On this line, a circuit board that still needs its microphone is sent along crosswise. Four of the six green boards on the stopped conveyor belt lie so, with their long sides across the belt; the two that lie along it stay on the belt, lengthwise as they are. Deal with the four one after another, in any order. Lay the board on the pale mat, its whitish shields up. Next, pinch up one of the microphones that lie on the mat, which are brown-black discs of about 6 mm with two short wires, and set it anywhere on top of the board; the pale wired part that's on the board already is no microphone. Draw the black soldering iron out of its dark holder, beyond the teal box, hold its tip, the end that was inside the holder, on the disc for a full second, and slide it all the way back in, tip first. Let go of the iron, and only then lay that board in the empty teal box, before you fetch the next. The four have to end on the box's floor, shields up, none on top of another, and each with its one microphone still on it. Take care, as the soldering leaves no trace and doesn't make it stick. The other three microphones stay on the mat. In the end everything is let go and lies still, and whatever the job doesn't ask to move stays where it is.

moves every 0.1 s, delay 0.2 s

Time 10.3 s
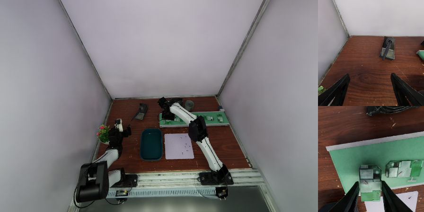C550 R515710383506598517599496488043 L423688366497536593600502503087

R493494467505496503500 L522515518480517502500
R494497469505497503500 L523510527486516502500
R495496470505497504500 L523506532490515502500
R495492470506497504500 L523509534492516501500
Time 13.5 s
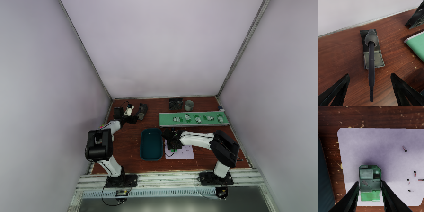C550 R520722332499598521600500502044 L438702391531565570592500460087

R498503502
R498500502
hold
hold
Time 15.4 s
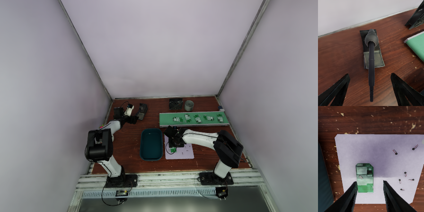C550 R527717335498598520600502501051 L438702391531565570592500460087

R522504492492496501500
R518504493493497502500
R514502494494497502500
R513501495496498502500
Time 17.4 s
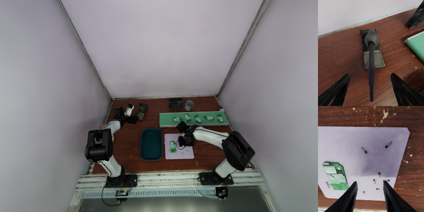C550 R541721333496600507600504504051 L438702391531565570592500460087

R503503498498500499465
R504506498497500499465
R504507498497500498482
R504509497496500498500
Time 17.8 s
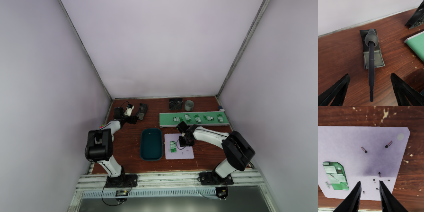C550 R541721333495600506600504504017 L438702391531565570592500460087

R504512495495500497500
R505513495495500496500
R505514494495500496500
R504512495496500497500
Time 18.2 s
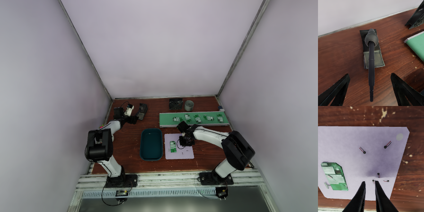C550 R542722333496600505600504503017 L438702391531565570592500460087

R503511496496500497500
R503509497497500497500
R502508498497500497500
R502507498498500498500
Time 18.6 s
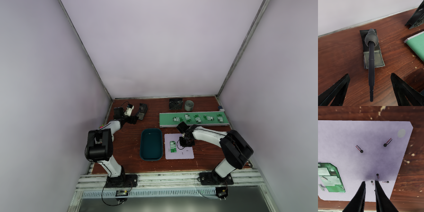C550 R542723332497600503600503503017 L438702391531565570592500460087

R502507499
R501505499
R501503500
hold
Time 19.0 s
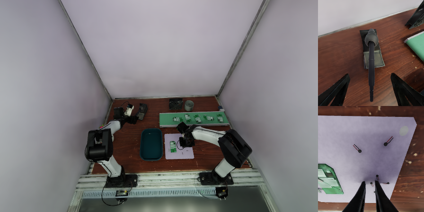C550 R543725332499600501600501503017 L438702391531565570592500460087

hold
hold
hold
R500501501
R500502501499500499500
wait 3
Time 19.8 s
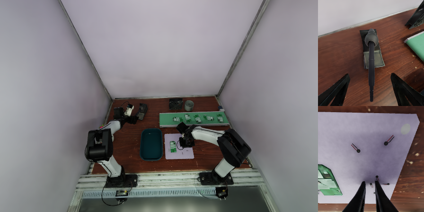C550 R543725332499600500600501503017 L438702391531565570592500460087

hold
hold
hold
hold
hold
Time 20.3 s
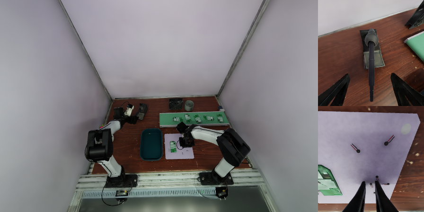C550 R543725332500600500600500503017 L438702391531565570592500460087

R500501500501500500482
R500501500501500500482
R500501499500500500495
hold
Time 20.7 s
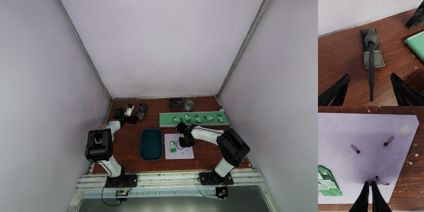C550 R543725332500600500600500503003 L438702391531565570592500460087

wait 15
R499493499
R497485499501500501497
R484478499
R470471501502500503497
R465470503503501504497
R461478502503502504497
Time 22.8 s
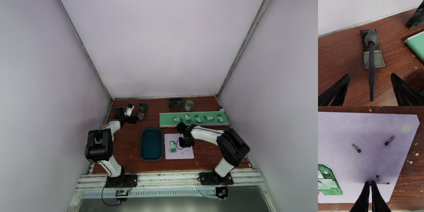C550 R539722332499600501600501505003 L438702391531565570592500460087

R463488498500503502497
R462492497500503501497
R468491500500504502497
R473491502501504502497
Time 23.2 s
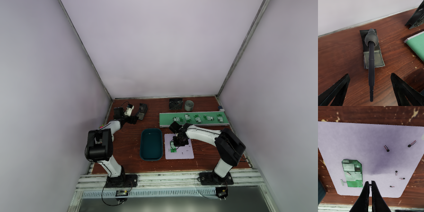C550 R527720332497600503600503507003 L438702391531565570592500460087

R478492502501504502497
R479493501501503502497
R483493501501503502497
R488494502501503501497
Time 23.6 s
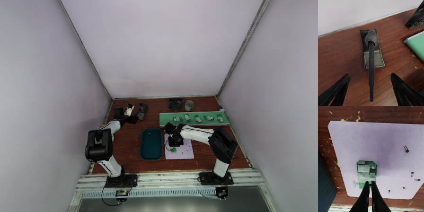C550 R521721331497600503600503506003 L438702391531565570592500460087

R492496502
R493495502500502501497
R494496502500502500497
R495497501
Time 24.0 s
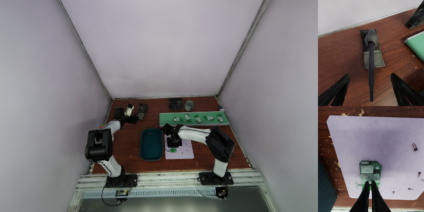C550 R520722331498600502600502504003 L438702391531565570592500460087

R495497501500501500497
R495495502
R495495502500501500497
R495496502
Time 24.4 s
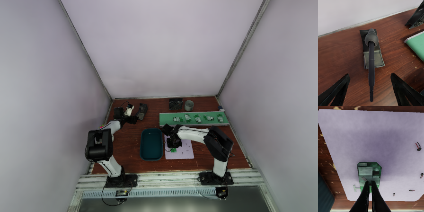C550 R520724331499600500600501504003 L438702391531565570592500460087

R495495502
R495495501
R495495501
R495495502
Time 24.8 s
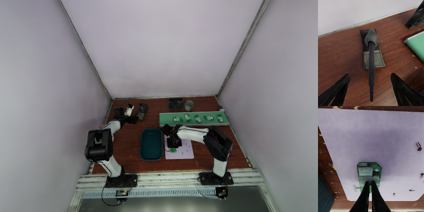C550 R520724331500600500600500504003 L438702391531565570592500460087

R495495502
R495495501
R496496501
R497496501
R498496502
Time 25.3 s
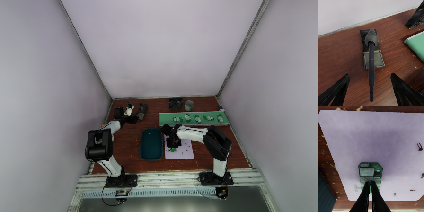C550 R519724331500600500600500504003 L438702391531565570592500460087

R499497501
R500498500
hold
hold
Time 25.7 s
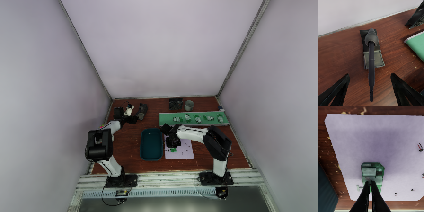C550 R518723331499600501600501503003 L438702391531565570592500460087

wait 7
R501499500500500500514 L500499501500500500460
R501499500500500500514 L500499501499500500460
R501491500500500500511 L502504503500501500464
R501484500 L505508507500501500484
R510473499 L507514511501501500492
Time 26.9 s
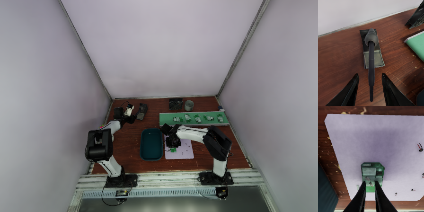C550 R519723331499600501600501503016 L438702391531565569592499460040

R518465499 L508518515
R518471499 L505511515503501501500
R528481497 L502505514504500501500
R538493495499499498500 L500499515505499501500
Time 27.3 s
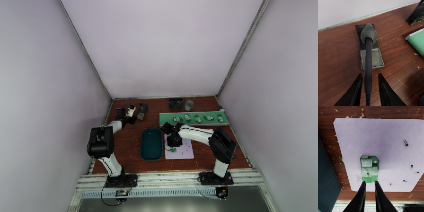C550 R521714330497600502600503502016 L441710392532568566591498458032

R543499493499498497500 L501498515505499500500
R545497493500498498500 L501498513504500500500
R543495495500497499500 L500496511504500500500
R540496495500497499500 L499493511504499500500
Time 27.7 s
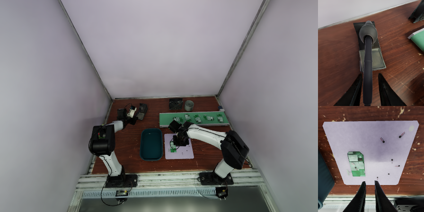C550 R533711329498600502600502501016 L441712393532567567591499458032

R540497495500497498500 L499492510504499500500
R537498494500496498500 L499493510504499500500
R535499494499496498500 L500493509504500500500
R529499495499496498500 L500494508503500500500
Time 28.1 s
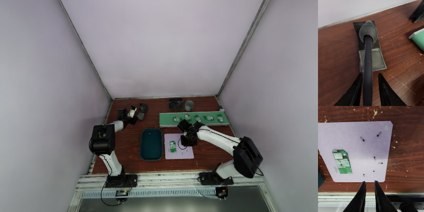C550 R546708328498600504600502500016 L441711394532567568591499458032

R524500495499496498500 L500497505
R520502495499496498500 L500499502
R518502495499496499500
R515502496499497499500
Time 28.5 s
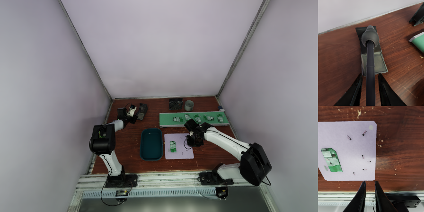C550 R554707327498600505600501501016 L441710396531565570591501458032

R513502497498497499500
R511502497498497499500
R511503497498497499500
R511503497
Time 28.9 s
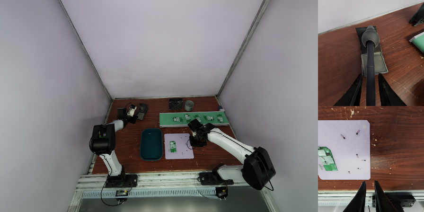C550 R557706327499600505600501502016 L441710396531565570591501458032

R508503497
R505503497
R503503498
R503503498
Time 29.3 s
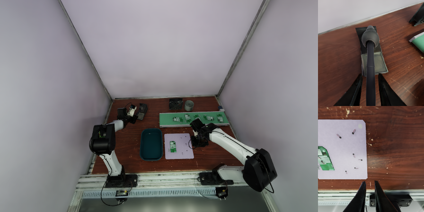C550 R560706327499600505600501502016 L441710396531565570591501458032

R502503498
R502503498
R502503498
R501503499
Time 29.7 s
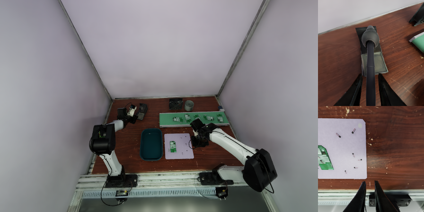C550 R560706326499600505600500503016 L441710396531565570591501458032

hold
hold
hold
L500501500500500500468
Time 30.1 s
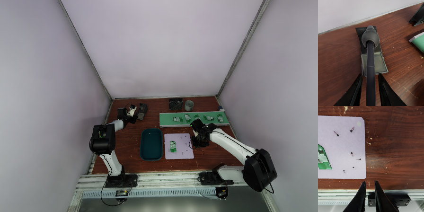C550 R560707326500600504600500504016 L441710396531565570591501458032

L500501500500500500468
L500501500500500500484
L500501500500500500484
L500501500500500500484
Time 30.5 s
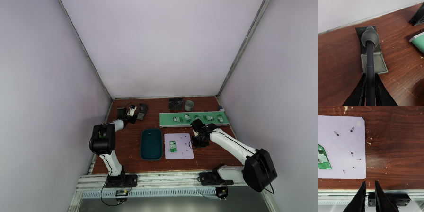C550 R560707326500600504600500504016 L441710396532565569591501458016

L499497498497499501490
L498494496495499503490
L495492490495499503490
L493491484496499503490
L489489475497499502490
L486487468497500502490
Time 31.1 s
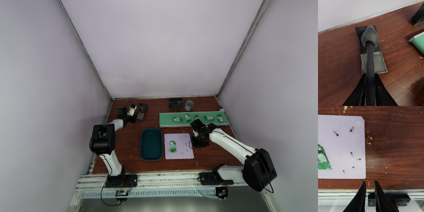C550 R561707326500600504600500504016 L441709396531567567591500458016

L482485461
L480482459
L481479457503502501490
L482478457504502500490
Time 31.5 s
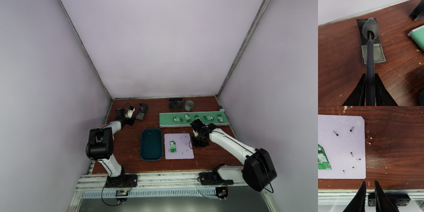C550 R561707326500600504600500504016 L436708386529571565592499460016

L488479467504503500490
L489465469502506502490
L490451468499508504490
L503449464497509505490
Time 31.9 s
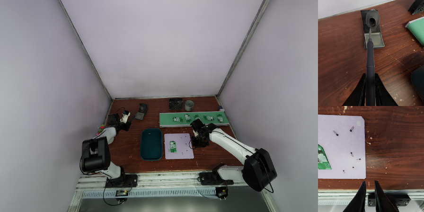C550 R561707326500600504600500504016 L431705374527572564592499462016

L516451465498510506490
L528464462496510505490
L523480469494507504490
L522484471494505505490
